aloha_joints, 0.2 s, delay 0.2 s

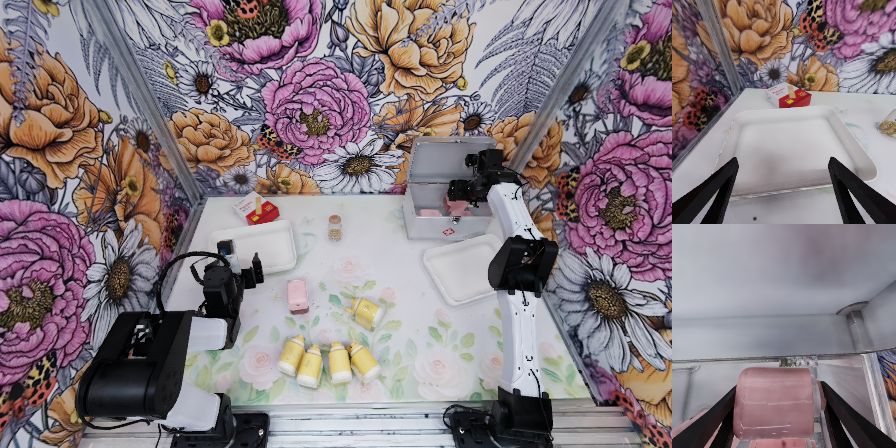R joints -7 155 153 -49 -4 -4, 653 -377 109, 63 -2 -77, -4 -100 -1, 77. L joints 0 90 19 55 -6 -1, 389 323 116, 95 11 -28, 11 -99 -1, 93. Camera -62 58 798, 65 -1 -76, -1 -100 0
[0.006, 1.574, 0.337, 0.956, -0.104, -0.020, 1.00, -0.130, 2.710, 2.668, -0.848, -0.069, -0.074, 0.83]

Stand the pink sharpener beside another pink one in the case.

[0.005, 1.574, 0.337, 0.956, -0.104, -0.020, 1.00, -0.129, 2.757, 2.657, -0.859, -0.062, -0.079, 0.64]
